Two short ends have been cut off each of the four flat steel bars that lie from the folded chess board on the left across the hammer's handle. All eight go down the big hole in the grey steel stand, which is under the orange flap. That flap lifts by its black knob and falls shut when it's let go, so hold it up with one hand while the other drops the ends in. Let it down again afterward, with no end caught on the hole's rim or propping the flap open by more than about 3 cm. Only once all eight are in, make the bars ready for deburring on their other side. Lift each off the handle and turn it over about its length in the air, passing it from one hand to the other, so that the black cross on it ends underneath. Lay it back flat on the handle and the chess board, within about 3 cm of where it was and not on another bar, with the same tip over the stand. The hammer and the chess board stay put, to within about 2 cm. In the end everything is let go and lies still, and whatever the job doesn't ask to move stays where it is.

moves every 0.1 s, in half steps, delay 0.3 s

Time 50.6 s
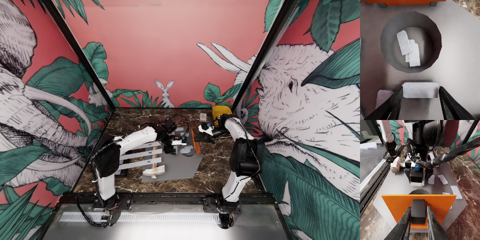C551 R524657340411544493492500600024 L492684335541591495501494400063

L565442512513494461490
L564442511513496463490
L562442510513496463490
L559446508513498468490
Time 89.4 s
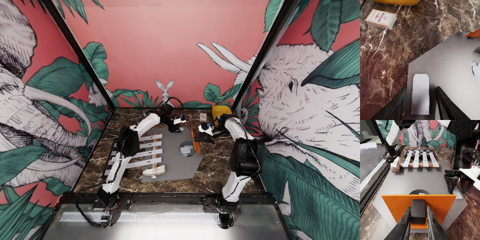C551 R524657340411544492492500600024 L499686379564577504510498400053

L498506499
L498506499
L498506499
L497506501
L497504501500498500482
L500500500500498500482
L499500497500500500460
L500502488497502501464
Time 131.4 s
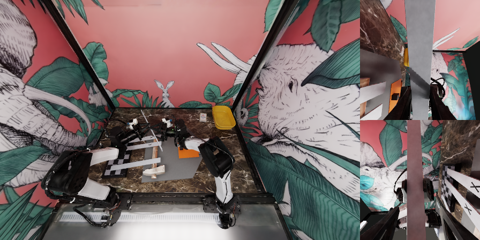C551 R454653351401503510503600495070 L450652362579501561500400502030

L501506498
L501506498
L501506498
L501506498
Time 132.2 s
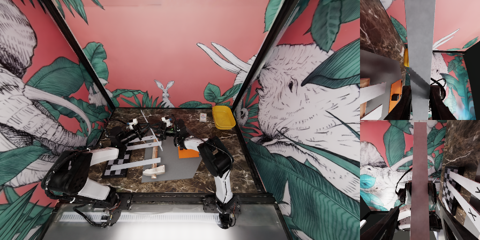C551 R453651352401501512500600498059 L450652362579501561500400502030

R504500500498500499468
R504496500500500500471 L501504498
R504496500500500500471 L500504500
R503496499500498500471 L500504500
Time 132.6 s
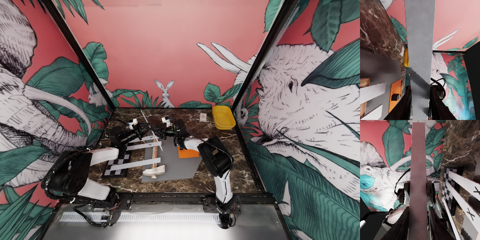C551 R453652352401501512501600498030 L450652362579501561500400502030

R501496498 L500504500497500501520
R501496498 L500504500497500501520
L500504500497500501519
R501486498505500503490 L500508500
R501484498507500504490 L500506500
R501484498507500504490 L500506500
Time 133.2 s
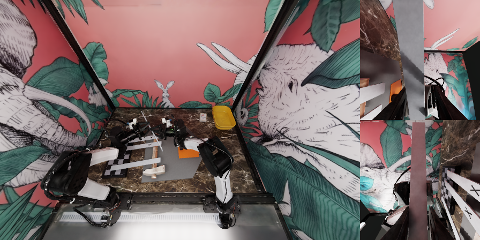C551 R453653352401503512503600495030 L450651362579501561500400502048

R501484498507500504490 L500506500
R501486498505500503490 L476506483
R501486498505500503490 L454506464
R501486498505500503490 L445508459
R495492490517492496490 L438506459484496507500
R489496479526482488490 L438510464468492511500
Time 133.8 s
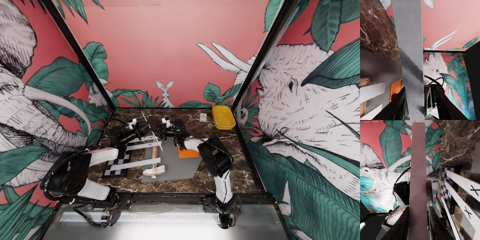C551 R453653352401503512503600495030 L449651361579501562500400502049

R485502472535476482490 L427516462454486517500
R482502468540472478490 L424526463445484517500
R482502465541470476490 L423540464437482518500
R480504460540468473490 L424552460431482516500
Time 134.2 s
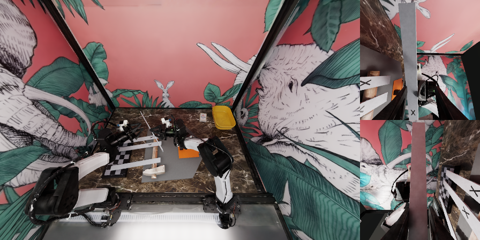C551 R452654351400506507506600505030 L436645355573506568503400505049

R480506452540466473490 L425560454428482517500
R480508448538464472490 L424558448429482515500
R484512446538464472490 L423554445431480516500
R486514447537464471490 L424550441432480515500
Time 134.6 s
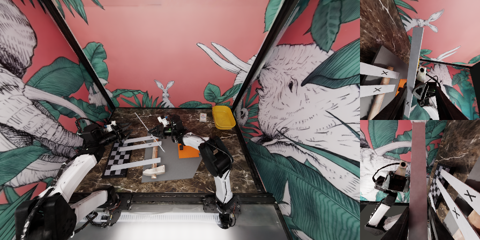C551 R450656349401516498515596524030 L424643353564525573511403523049

R489522446535464470490 L425552439432480515500
R490530447532464468490 L425554439432478515500
R491544450531466465490 L425556435433478513500
R493558451528468463490 L425552435435478514500
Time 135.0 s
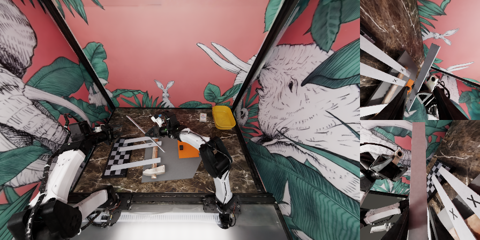C551 R447655344405528489520586548030 L410644348552548571515413548049

R495564447524468461490 L423550434435478514500
R498562447524468461490 L425550435436478512500
R497556448524468461490 L426552433438476513500
R498550450526468462490 L427554431438476513500
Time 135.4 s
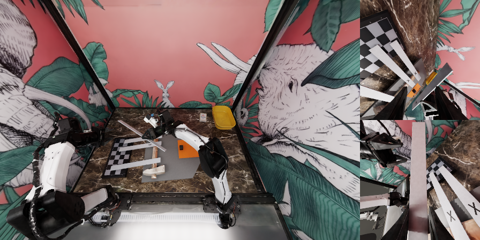C551 R443655340411542484521569569030 L397647342537569562515430570049

R500548451526468462490 L436566437438476513500
R503550450526468462490 L442576441439474514500
R504552451524468461490 L466564453453480508500
R506554452524468461490 L480542464466486502500
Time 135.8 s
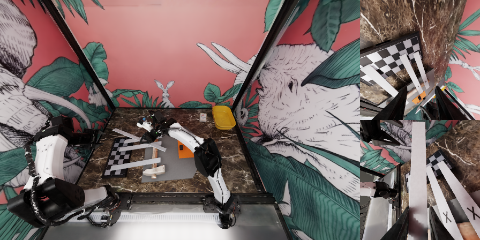C551 R440659337420558483519551584030 L385652336524585547511450586049

R507556455524470461490 L495528471476490497500
R510556454525470459490 L500524477480492495500
R510556457525472459490 L503520480483492494500
R510556461525472459490 L503520480485492493500
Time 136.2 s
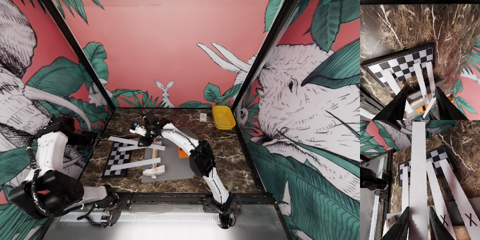C551 R437663333431571486511530595030 L379657332514593534509465593049

R511556467525472459490 L505516484488494493500
R513558471526472457490 L505510489491496495500
R517560476515480465490 L503508492495498497500
R520558475503488472490 L500506496
